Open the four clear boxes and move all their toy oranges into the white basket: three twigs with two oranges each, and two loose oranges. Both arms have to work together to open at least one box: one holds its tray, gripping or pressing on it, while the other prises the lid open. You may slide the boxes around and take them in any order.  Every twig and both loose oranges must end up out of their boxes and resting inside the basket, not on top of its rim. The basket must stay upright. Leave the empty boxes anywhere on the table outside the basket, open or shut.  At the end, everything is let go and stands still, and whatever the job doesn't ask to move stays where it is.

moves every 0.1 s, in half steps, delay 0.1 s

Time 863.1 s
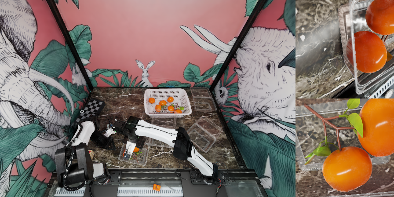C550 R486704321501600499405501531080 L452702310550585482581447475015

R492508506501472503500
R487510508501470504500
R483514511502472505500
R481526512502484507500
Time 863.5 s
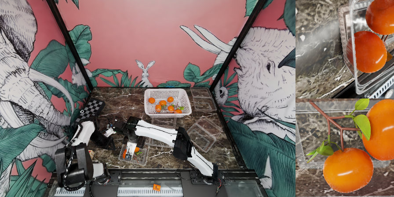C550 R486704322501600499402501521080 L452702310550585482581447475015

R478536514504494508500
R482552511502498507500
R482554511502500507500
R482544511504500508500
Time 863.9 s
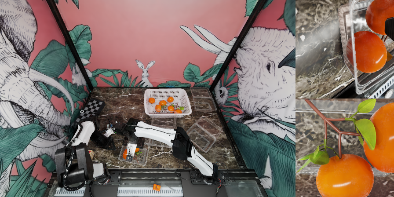C550 R485710322501600499401501516080 L452702310550585482581447475015

R482534511503500510500
R486530510502500507500
R489526509
R489520509
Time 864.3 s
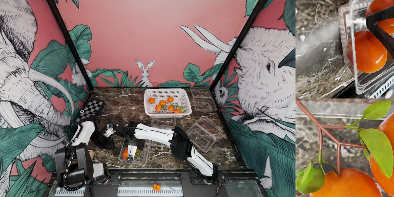C550 R485716322501600499401501516080 L452702310550585482581447475015

R491516507
R494514506501502503500
R496512505499502502500
R501514504500502500500
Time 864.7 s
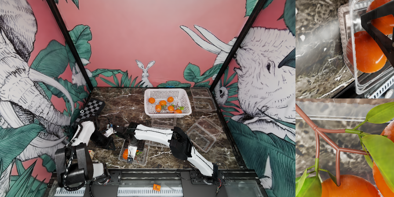C550 R485718322500600499401500516080 L452702310550585482581447475015

R503518503
R501516503
R496510505
R493502508
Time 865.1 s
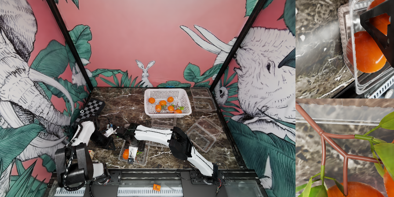C550 R486720321502600499401502516080 L452702310550585482581447475015

R493502508
R494502506
R494502506
R494502504
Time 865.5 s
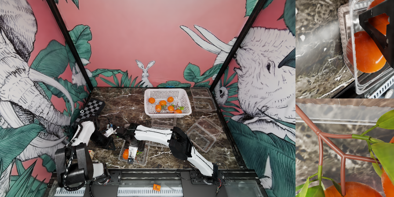C550 R486720322501600499401501516081 L452702310550585482581447475015

R497502503
hold
hold
R502502501499500497495
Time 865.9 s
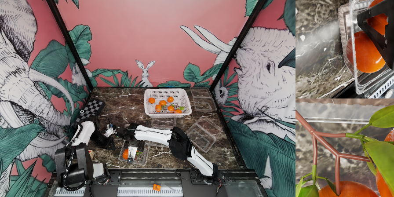C550 R485721322500600500401500516081 L452702310550585482581447475015

R502502501499500497495
R502502501499500497493
R502500501499500497493
R500498500500500500493
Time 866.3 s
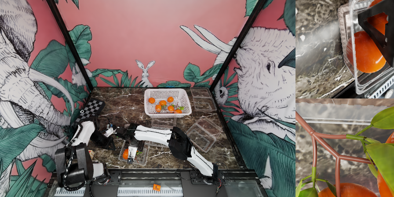C550 R485721322501600499401501516073 L452702310550585482581447475015

R499496502500500500493
R500496500500500500493
R500496500500500500493
R500498500500500500493
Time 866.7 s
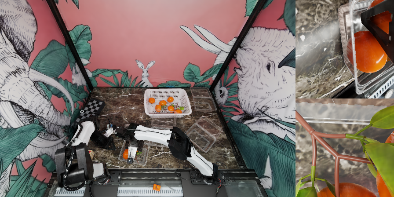C550 R485721322501600499401501516063 L452702310550585482581447475015

R500498500500500500493
R500498500500500500493
R500498500500500500493
R500500500500500500493
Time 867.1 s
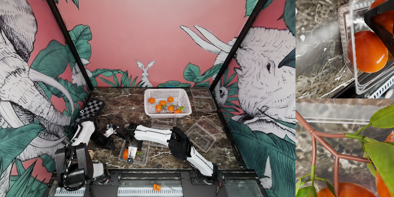C550 R485721322501600499401501516054 L452702310550585482581447475015

R500500500500500500493
R499500502500500500495
R499500502500500500495
R500500500500500500506
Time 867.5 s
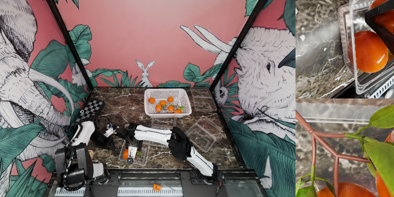C550 R485721322501600499401501516053 L452702310550585482581447475015

hold
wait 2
R500492500 L492498499
R500482500 L484496499
R500458500 L479494499
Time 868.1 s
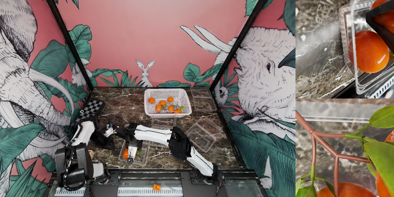C550 R485720322501600499401501516053 L451702310550585483581447475015

R500440500 L480494495
R503422499 L484494492497506501500
R508412496 L486496491497506501500
R513436494 L491496489497506501500
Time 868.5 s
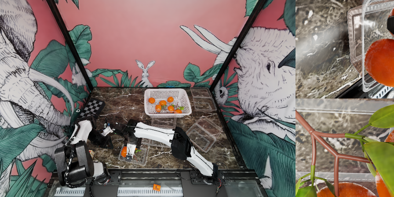C550 R483710323498600500401498516053 L448701312550585485582448476015

R521440488497506497500 L491496489
R529440483496514499500 L491496489
R525428483498518506500 L489496490
R520400486500528517500 L489496488
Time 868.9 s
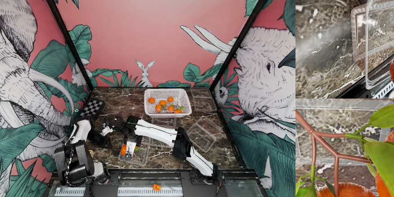C550 R485703322500600499402501519053 L446701312550586485582448476015

R517374487502534526500 L491496489
R517382487502532526500 L493496489
R524392491498536525500 L493498489496504501500
R528406497497542522500 L493498489
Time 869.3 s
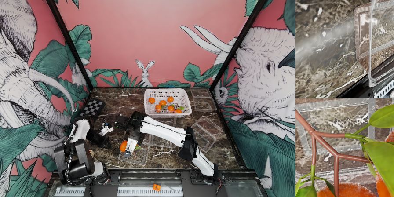C550 R487689321491600502406491532053 L445701312549586485582448476015

R536412506495550521500 L493498489
R536408512496552524500 L493496489
R540410520495554526500 L493496489
R538414526495554526500 L496498488
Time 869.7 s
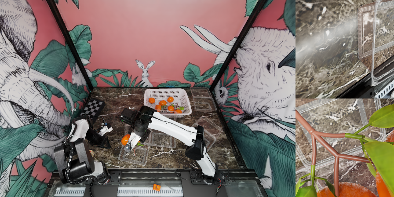C550 R492678323484599504416485553053 L444701312549586485583449477015

R539426535493554525500 L496498488496504499500
R537434540493554525500 L496498488496504499500
R539444545494554523500 L496498488496506499500
R537448551496554524500 L496498488496506499500
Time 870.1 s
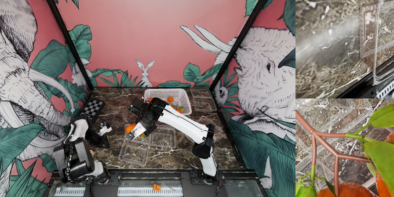C550 R499670330478597507435480574053 L443701312549586485583449477015

R534452556495554526500 L496496488496506499500
R532456560497554527500 L494496487496506499500
R531460564497552527500 L496496488496506499500
R530462565499552527500 L496498488496506499500
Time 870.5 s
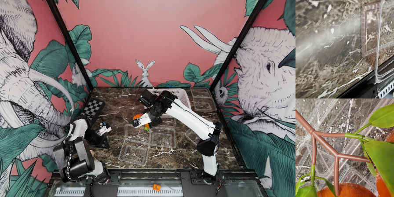C550 R507668338477597510457481588053 L442701312549586485583449477015

R530464567499552527500 L496498486496506499500
R531466570501552528500 L496498488496504499500
R528468571503552528500 L496498488496504499500
R528470571503550528500 L496498488496506499500
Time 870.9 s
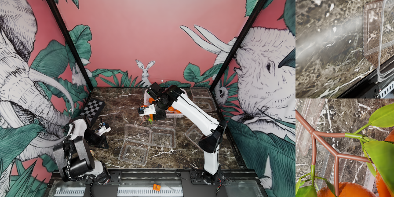C550 R515668350475596514487482598053 L441701312549586485583449476015

R528470573503550528500 L496498488496506499500
R530470574505552529500 L496496488496506499500
R529476576505552527500 L496496488496506499500
R529482576505552527500 L496496486496506499500
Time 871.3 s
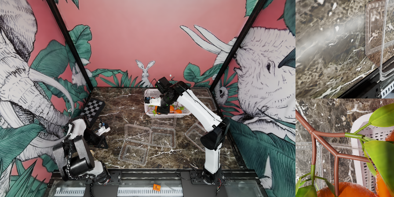C550 R522669362474594519515484598053 L440701312549586485582449476015

R528484577505552527500 L496498486496506499500
R528492579504552527500 L496498486496506499500
R528498579504552525500 L496498486494504498500
R527508581504550525500 L496498486494504498500
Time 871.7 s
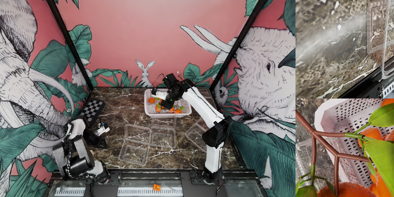C550 R530669372473593526543487590053 L439702312549586485582449476015

R527522581502550524500 L496498488494506498500
R528528584500552523500 L496496488496506499500
R528528586503552522500 L496496486497506497500
R527526588505552523500 L496496486497506497500
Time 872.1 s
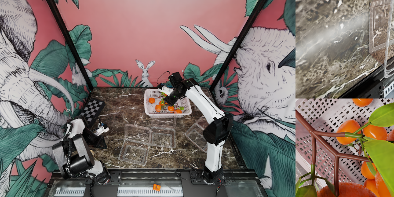C550 R538674382475592530566493575053 L438702312549586485582449476015

R512514563506536519500 L498496487496506499500
R514514564508538520500 L500498487496506499500
R519518568508540520500 L498498487496506499500
R514514558509532516500 L500498487496506499500
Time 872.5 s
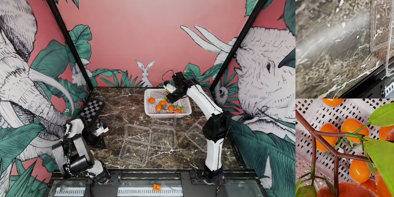C550 R542679391477591534581499559053 L437702311549586485582449475015

R520522564507536517500 L498498487494504498500
R525528568507540517500 L498498487495504496500
R515520560509532516500 L498496487497504497500
R523530563510536514500 L498496487497506497500
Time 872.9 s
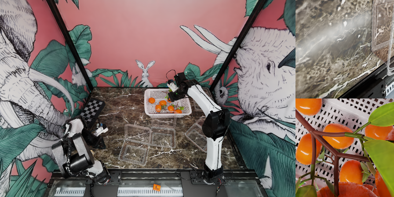C550 R547685397478591536590504544053 L436702311549586485582449476015

R523536563510538514500 L498496487496506499500
R519530562510534514500 L498496487496506499500
R522544560511532512500 L498496487494506498500
R520550558511530510500 L498496487495506496500
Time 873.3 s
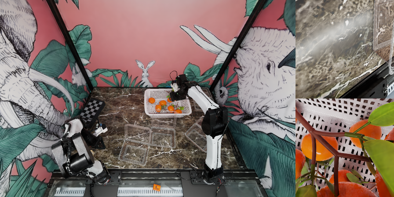C550 R551692403480591537596509528053 L436702311549586485582449475015

R518550553511528510500 L498498487495506496500
R510546546514520507500 L498496487497504497500
R504536537515512505500 L500496487496504499500
R499526534518506504500 L500496487496504499500
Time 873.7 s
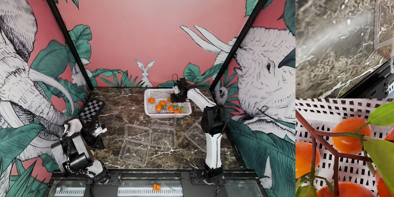C550 R554703406482591537598513517053 L435702311549586485582448475015

R496516535518504504500 L502496488496506499500
R496510530518504502500 L502496488496506499500
R497508528516504501500 L502496488497504497500
R497506527515504501500 L502496488495504496500
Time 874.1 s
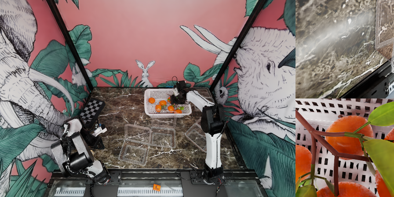C550 R554708407481590539598513516053 L434702311549586485582449475015

R497504527515502501500 L501496490495504496500
R498508525515502501500 L501498492
R499512521513502500500 L500498494
R499508521513502500500
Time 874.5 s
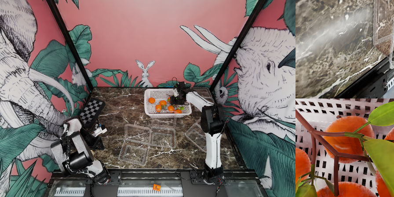C550 R553710407481590540598514516053 L434702310550585482581447474015

R499500523513502500500
R499494523513502500500
R499494521513502500500
R499494521510502501500
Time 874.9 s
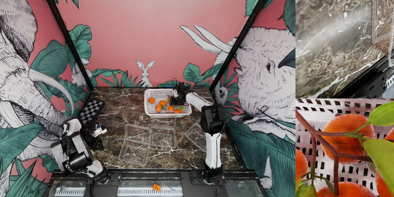C550 R553712407481590540598514516053 L434702309550585482581447474015

R499494521510502501500
R500494519510502501500
R499494515508502501500
R501494509
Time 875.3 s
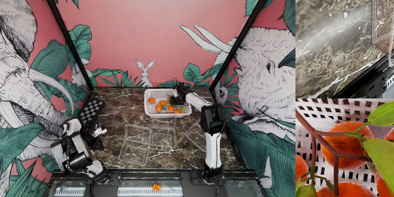C550 R553712409481588543598514516053 L434702309550585482581447475015

R501494504
R499496502
hold
hold
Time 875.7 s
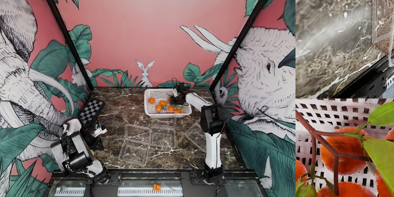C550 R553711410481587545598513515053 L434702309550585482581447475015

hold
R500498500500500500532
R501498498500500500532
R501498498500500500519
hold
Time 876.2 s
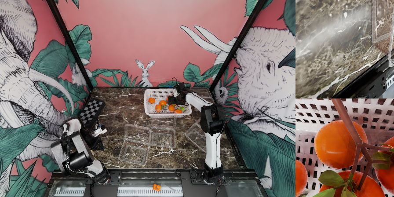C550 R553711410481587545598513515084 L434702309550585482581447475015

hold
hold
R500494500
R500492500
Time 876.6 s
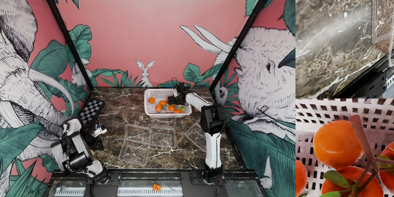C550 R553711410481587545598513515084 L434702309550585482581447475015

R503478499
R504462499
R508434501
R511406506
R513384505
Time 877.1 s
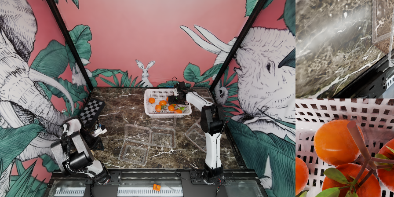C550 R554708410482588544598513515084 L434702309550585482581447475015

R515376499
R518374485508498503500
R519376475514496503500
R522386461520496505500
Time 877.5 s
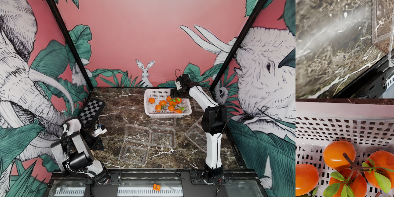C550 R556693413482586547598513513084 L434702309550585482581447475015

R520388460527496507500
R512420472521496505500
R501446492517494506500
R492470506511494504500
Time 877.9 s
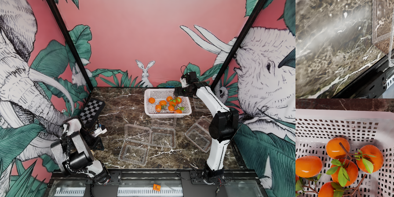C550 R560679407481581555598514514084 L434702309550585482581447475015

R493488502505494504500
R494488500503494503500
R494488500503494503500
R494488500504496501500
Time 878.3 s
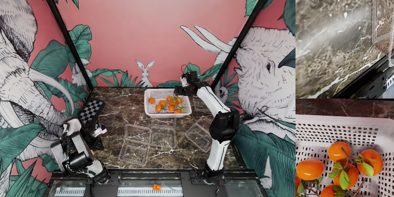C550 R560678408480580556598514515084 L434702309550585482581447475015

R496488501
R496490499
R496490499
R499490497
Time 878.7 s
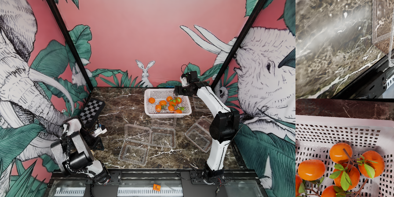C550 R559678408479580557598514516084 L434702309550585482581447475015

R499492497
R501494498
hold
hold
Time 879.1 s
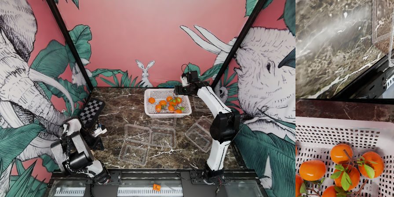C550 R559676408479579558598514517084 L434702309550585482581447475015

hold
hold
hold
hold
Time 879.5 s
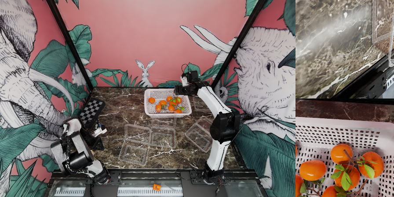C550 R559676408479579558598514517084 L434702309550585482581447475015

hold
hold
hold
hold
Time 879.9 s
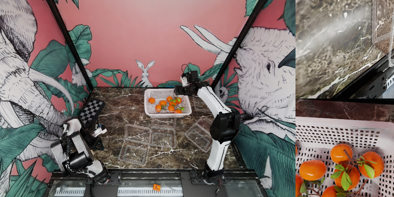C550 R559676408479579558598514517084 L434702309550585482581447475015

hold
hold
hold
hold
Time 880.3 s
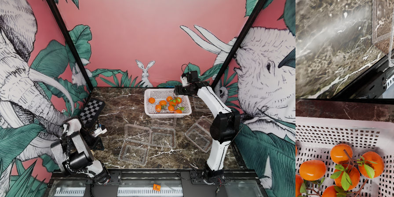C550 R559676408479579558598514517084 L434702309550585482581447475015

done
